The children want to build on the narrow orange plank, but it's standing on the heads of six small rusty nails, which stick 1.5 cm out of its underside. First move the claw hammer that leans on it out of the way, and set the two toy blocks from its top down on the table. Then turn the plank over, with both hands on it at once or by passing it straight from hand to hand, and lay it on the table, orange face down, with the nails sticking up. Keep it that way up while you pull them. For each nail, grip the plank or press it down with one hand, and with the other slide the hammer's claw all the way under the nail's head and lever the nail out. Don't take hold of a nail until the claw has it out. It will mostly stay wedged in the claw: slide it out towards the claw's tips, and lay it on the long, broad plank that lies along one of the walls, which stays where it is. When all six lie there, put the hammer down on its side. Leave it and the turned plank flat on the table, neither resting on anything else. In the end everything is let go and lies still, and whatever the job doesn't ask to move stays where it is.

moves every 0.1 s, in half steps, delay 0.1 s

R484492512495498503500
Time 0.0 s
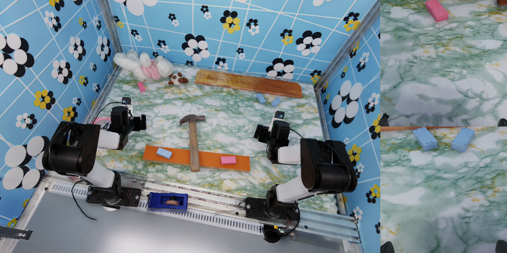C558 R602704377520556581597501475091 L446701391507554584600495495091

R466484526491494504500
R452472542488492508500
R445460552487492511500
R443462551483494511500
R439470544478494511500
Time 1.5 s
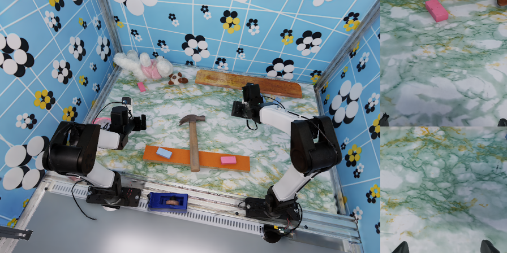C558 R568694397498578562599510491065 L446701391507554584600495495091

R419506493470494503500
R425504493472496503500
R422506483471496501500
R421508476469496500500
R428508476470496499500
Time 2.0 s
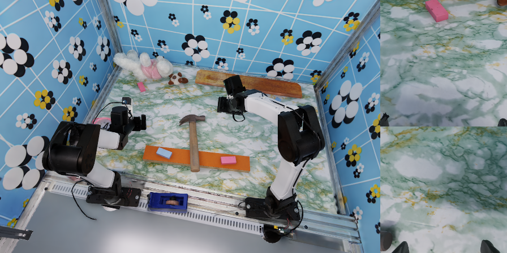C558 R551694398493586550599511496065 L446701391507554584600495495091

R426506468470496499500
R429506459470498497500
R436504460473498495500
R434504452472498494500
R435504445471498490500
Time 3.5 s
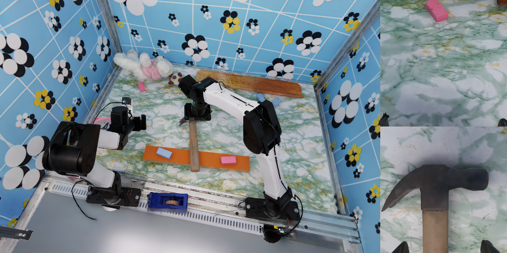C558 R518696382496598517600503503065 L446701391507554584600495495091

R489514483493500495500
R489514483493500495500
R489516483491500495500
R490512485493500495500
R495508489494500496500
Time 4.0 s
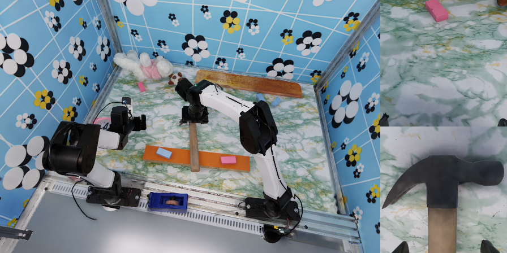C558 R515698380497599515600503503065 L446701391507554584600495495091

R497504490
R500502491
R501502493
R501502493
R501502493
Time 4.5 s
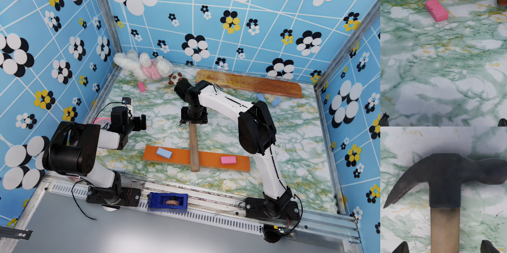C558 R515699380497599514600502503065 L446701391507554584600495495091

R499502494
R500502496
hold
hold
hold
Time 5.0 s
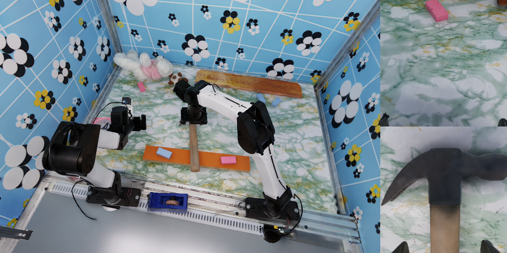C558 R515699379499599512600501503065 L446701391507554584600495495091

hold
R499520503
R499542503
R501554502502500499500
R502562499
R499550503
R496536504
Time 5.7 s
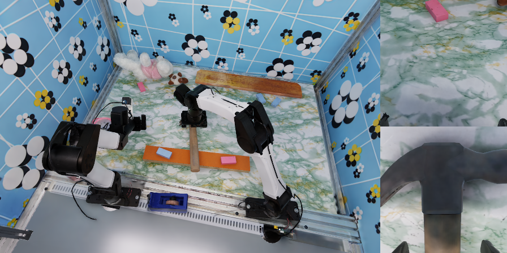C558 R515706378500599511600500503065 L446701391507554584600495495091

R496526506
R499526503
R502522499502500499460
R504520498501500497460
R504514498501500497468
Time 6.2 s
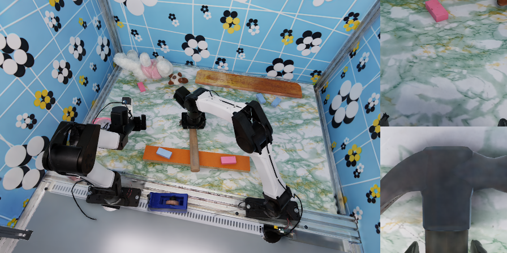C558 R514709379499599513600501503041 L446701391507554584600495495091

R504514498499500498481
R504514498499500498481
R504514498499500498481
R504492498 L516486505507514505500
R504470498 L533474508512528512500
R503440501500500509490 L546462513520538517500
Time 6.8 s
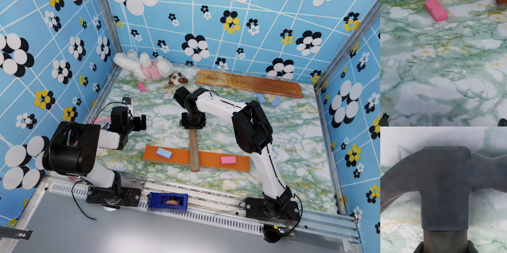C558 R514709379499599513600501503034 L447701391508554584600496493091

R501410506503502519490 L553452516523544520500
R501404506503502523490 L546452517523538515500
R495394509505502538490 L547446519526540516500
R495382513507502550490 L554436524530546516500
R493372521512504561490 L562428525534550519500
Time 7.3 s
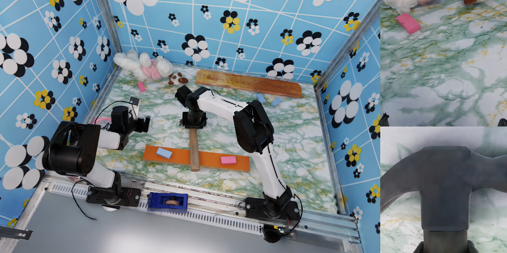C558 R515708378494599510600506501034 L453699391521551584596507472091

R485364532516502568490 L566426525538552519500
R472362538521502574490 L564432517541552520500
R464362540523500578490 L563440511541552520500
R462366537524500580490 L562448507542550522479
R459364538524498580490 L561454506542550522479
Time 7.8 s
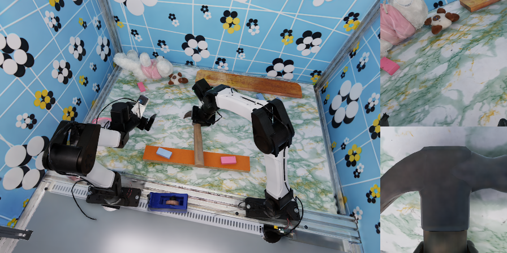C558 R519701380469595510595532494034 L462691393540540583583524449087

R457364539525498581490 L561454506544550521488
R454362543526500583490 L560454504546550522500
R456366537527498569490 L547456506538538514500
R456364537527498569490 L547456501538536514500
R454364534529494559490 L535460503531526509500
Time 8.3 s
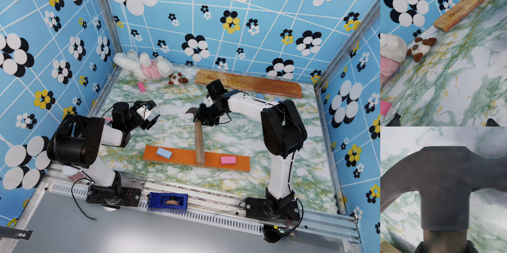C558 R519700382446583513583555489034 L471689393556531577564543436071

R459364529528494551490 L526466503523520506500
R462362532530494556490 L530468501526524507500
R464360536529496564490 L537468497535530512500
R469362536530498570490 L545466491543536514500
R469360536530496561490 L537468493535530512500
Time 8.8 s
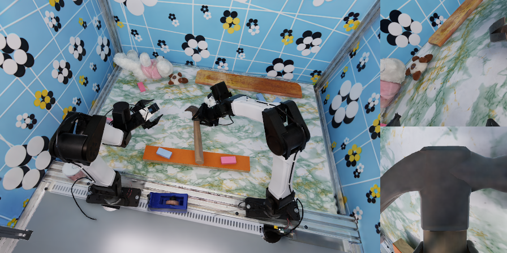C558 R517699384434574516573567487034 L475686392564525573552555435071

R467358532530494552490 L527468496528522506500
R466362526529490541490 L518472500519514502500
R466362526531490549490 L522474496525520505500
R470362526530492556490 L530474489534526510500
R472362529531494563490 L539474483542534513500
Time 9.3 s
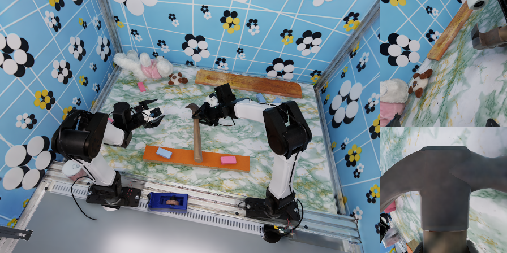C558 R516698385427565519564576486034 L478684391571520568542566437071

R474360529532494556490 L531474487534528510500
R473360527532492547490 L524476490525520505500
R472360525533490548490 L526472489530522507500
R473360527534490555490 L532474484537528511500
R476362528536490558490 L539476479545534514500
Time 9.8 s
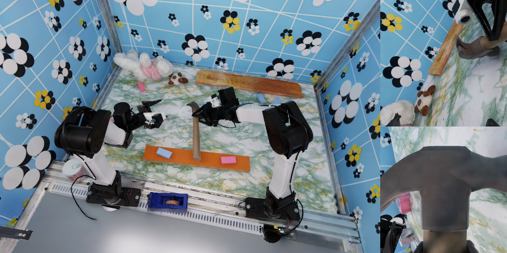C558 R516697387420555523553584484034 L482682388578515561530577444071

R478364529536490558490 L539476474549538514500
R478366529536490558490 L537476471553538512500
R478370527535490556490 L534476465555538511500
R480376523536490554490 L532476462557538512500
R483376520536488554490 L531476460557536512500
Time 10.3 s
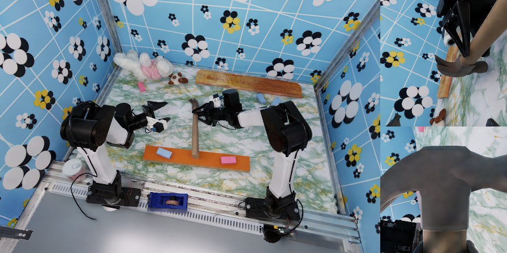C558 R515694389412539527536592483034 L487681384588508548513591461071

R485372519537488553490 L531478460557536512500
R487370520539490552490 L537482462556536510500
R489368519540490549490 L539486463555536511500
R492368515542490544490 L544488476542528508500
R495372512542490540490 L543490488529518504500
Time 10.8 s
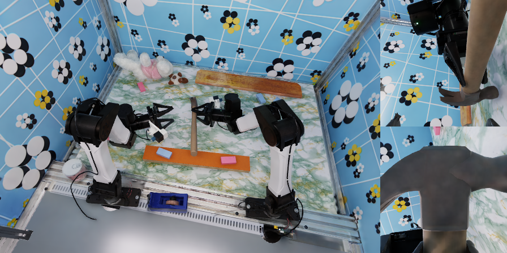C558 R514694392407524530519597482034 L493678377595502531502599489071

R497374508542490535490 L539494498517510503500
R496380506542490531490 L533500504509506500500
R498386505540492527490 L526500507
R500390504538492523490 L521502512
R501394506538492523490 L521500510
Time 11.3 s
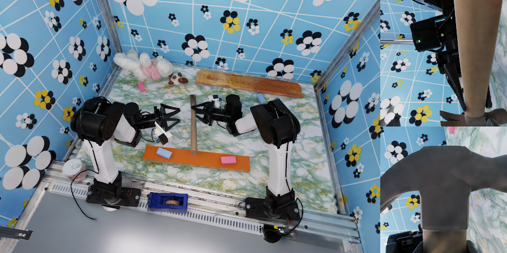C558 R513691392406515530510598484034 L500677376597500523500600499071

R501394506537494522490 L521498510503500501500
R501400506537494522490 L519500511
R499414507535498516490 L514502511
R499424507531498514490 L509506509
R497438508525500510490 L506508508
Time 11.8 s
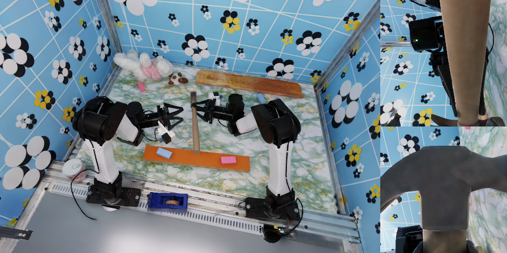C558 R513685392404506528504599490034 L503676376598499522500600502071

R498448510521502507490 L504508507
R500460509516504505490 L504508507
R503474505509504505490 L504508507
R503490505 L504506504
R503502505 L504504503
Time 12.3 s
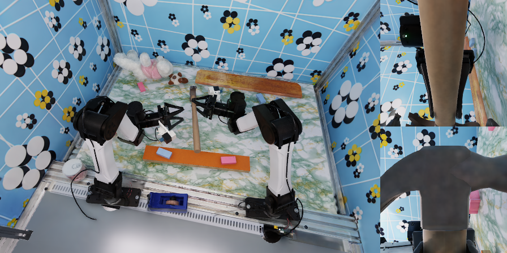C558 R513677393404499527499600501034 L503677377597500523500600501071

R503508505
R502510504
R502508504
R500508504
R499508503
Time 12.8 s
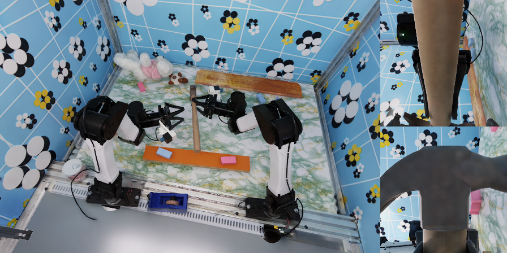C558 R513677393404498527499600502034 L504677377597500523500600500071

R501508502
R500508500
R500508500
R500508500
R499508498 L518496505502498499500
R499508498 L537492506
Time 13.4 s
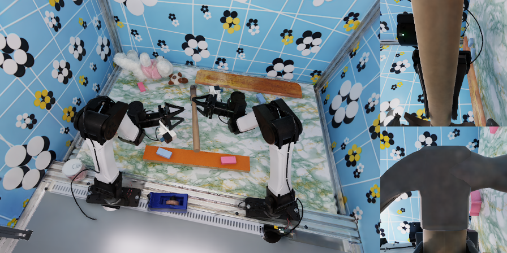C558 R513677393404499528499600501034 L504677377597500523500600500071

R500506500 L547492510
R500506500 L545494514502496499500
R499504498 L535500516500494500500
R499504498 L520504513498494501500
R499504498 L514502511499494503500
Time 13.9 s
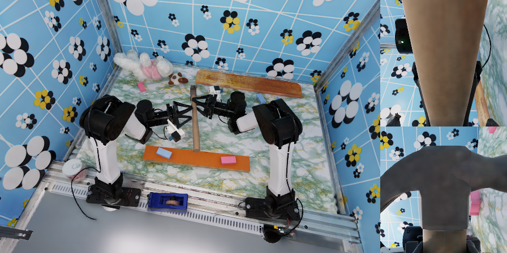C558 R513677393404499528499600501034 L513676378598499522501600502071

L513502509
L516500510
L518498509
L517500507
L517502507
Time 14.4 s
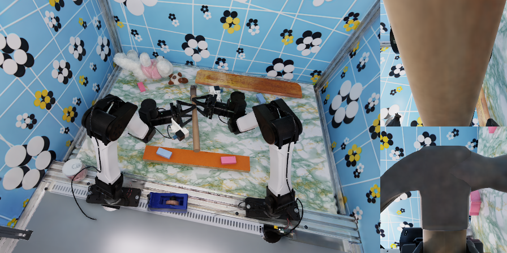C558 R513677393404499528499600500034 L516676380597500524500600502071

L512502505
L504502504
hold
hold
hold
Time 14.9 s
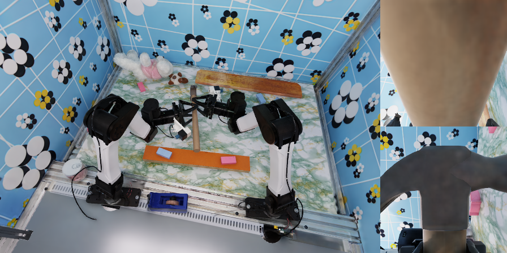C558 R513677393404499528499600500034 L518676380597500524499600502071

L501498502502500499460
L501496502504500498460
R500502500500500500528 L501496502504500498460
R500504500499500498528 L500492500504500498477
R499504498501500497522 L500490500504500498478
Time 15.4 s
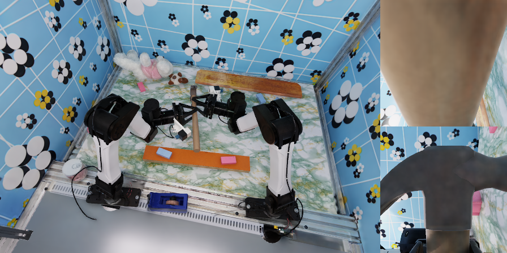C558 R513677393404498528498600500050 L518678381597502524498600500035

R500508500 L500474500508500494478
R500506500 L500472500508500494490
R500506500 L500472500508500494490
R521506494 L482474495508500494490
R543508488 L466476490508500494490
R565510479503500492500 L442478486507498501490
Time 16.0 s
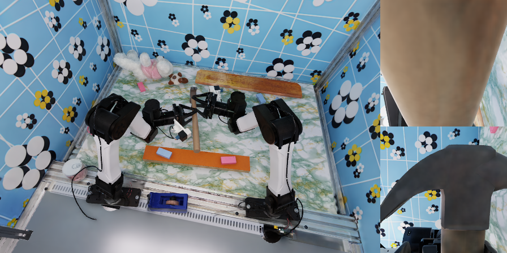C558 R513677393404499527499600501061 L518679380597503524497600499035

R585510478509504487500 L420480491507492505490
R568508484515504481500 L424476504508486512490
R532526480513500476500 L448468508516490514490
R505548479506498472500 L470466503520494517490
R498564479502498468500 L479476502516494519490
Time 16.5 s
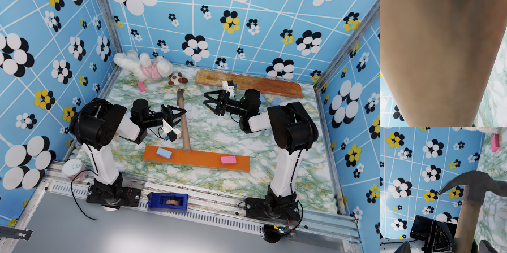C558 R525670393406499533505598518062 L505681380594512531490599493035

R496568479501500466500 L476484505512492521490
R496566479503502465500 L470488512512490523490
R499564480503502465500 L466486517512488523490
R501564479505502464500 L467480519512488525490
R502566477504500462500 L469474522512488525490
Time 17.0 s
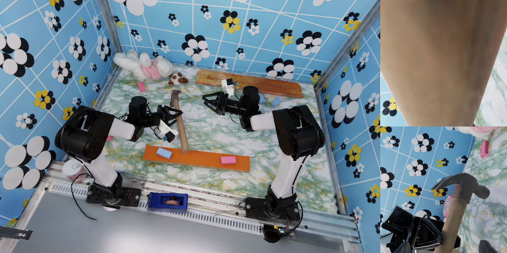C558 R525672392407510535521592532062 L500684380589527537475596488035

R503566474504498462500 L470468526513488527490
R505566469503496461500 L468464529512488528490
R507564465503494461500 L464462531510486529490
R508562462503492461500 L461464530504482527490
R509562460503490461500 L459468529498480528490
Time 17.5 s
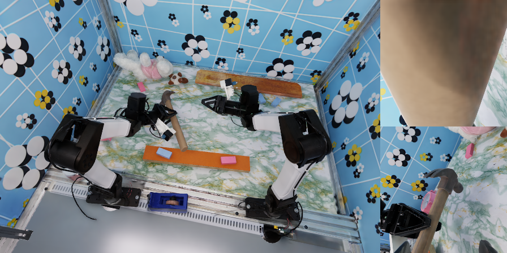C558 R526674389410522537539581545062 L493687383576547544458588479035

R510562457504490458500 L455470531495476529490
R512560456504488458500 L452470533493474530490
R513558454506486457500 L448468535494474532490
R514556451506484457500 L445468534493476535490
R516556447504482458500 L445470534491478536490
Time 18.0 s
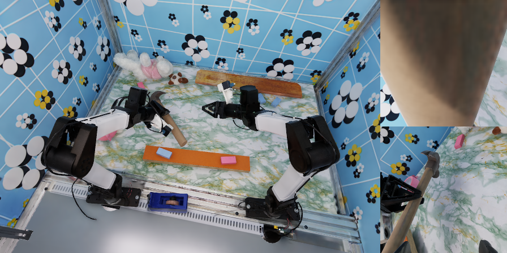C558 R528677385415537537552563557062 L483689386555568548444573460035

R516554443504480458500 L444474535490478538490
R521552438502478459500 L443484533486480540490
R522552436500476460500 L441496529480480541490
R524550430498474461500 L438502524478482542490
R524550428497472459500 L437502522476482541490
